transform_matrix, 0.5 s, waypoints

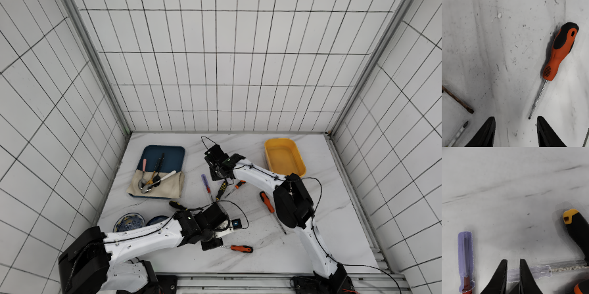R 443 59 56, 49 14 -86, 27 -96 0, 14. L 158 67 70, 22 -32 -92, -96 -23 -15, 47. Camera -115 53 891, 65 0 -76, 0 -100 0
right matrix: 0.830 0.266 0.490 0.443 0.228 -0.964 0.137 0.059 0.509 -0.002 -0.861 0.056; gripper: 0.014
left matrix: 0.167 -0.960 0.224 0.158 -0.916 -0.234 -0.324 0.067 0.364 -0.151 -0.919 0.070; gripper: 0.047

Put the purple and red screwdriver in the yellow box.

right matrix: 0.772 0.339 0.537 0.428 0.242 -0.939 0.245 0.115 0.587 -0.059 -0.807 0.097; gripper: 0.050
left matrix: 0.177 -0.958 0.226 0.158 -0.915 -0.245 -0.320 0.067 0.362 -0.151 -0.920 0.070; gripper: 0.046
